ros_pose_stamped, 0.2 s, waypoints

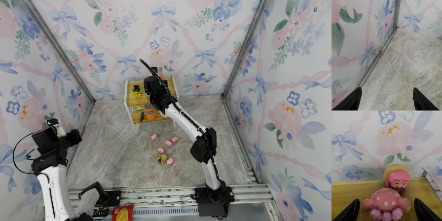R 524 -15 371, 97 3 -26, 3 -100 0, 77. L 252 433 280, 75 34 -57, 42 -91 0, 77. Camera -100 -71 892, 62 1 -78, -3 -100 -3
right_pose: {position: {x: 0.5240, y: -0.0154, z: 0.3709}, orientation: {x: -0.793, y: -0.013, z: -0.609, w: 0.008}}
right_gripper: {position: 0.0770}
left_pose: {position: {x: 0.2520, y: 0.4328, z: 0.2801}, orientation: {x: -0.865, y: -0.192, z: -0.453, w: 0.098}}
left_gripper: {position: 0.0767}

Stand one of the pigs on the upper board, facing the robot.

right_pose: {position: {x: 0.4987, y: -0.0153, z: 0.3948}, orientation: {x: -0.793, y: -0.009, z: -0.609, w: 0.006}}
right_gripper: {position: 0.0764}
left_pose: {position: {x: 0.2524, y: 0.4327, z: 0.2807}, orientation: {x: -0.867, y: -0.193, z: -0.449, w: 0.098}}
left_gripper: {position: 0.0766}
